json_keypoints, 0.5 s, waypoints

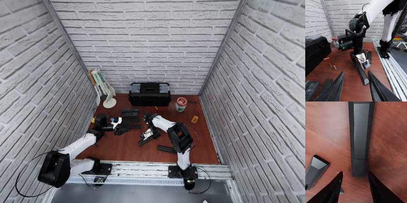R 253 -97 40, -6 0 -100, 85 52 -5, 59. L 243 92 208, 16 -97 -18, -99 -17 1, 55. Camera -112 -102 932, 63 2 -77, 3 -100 -1
{"right": {"points": [260.0, -97.6, 160.1, 219.4, -117.6, 42.2, 286.3, -76.5, 38.5]}, "left": {"points": [223.1, 208.2, 229.7, 205.6, 85.4, 208.6, 279.9, 98.0, 208.0]}}

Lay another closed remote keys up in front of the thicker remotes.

{"right": {"points": [264.1, -96.2, 173.8, 225.6, -113.5, 54.5, 293.9, -71.6, 53.3]}, "left": {"points": [223.2, 208.1, 229.8, 205.5, 85.4, 208.8, 280.1, 98.0, 208.2]}}
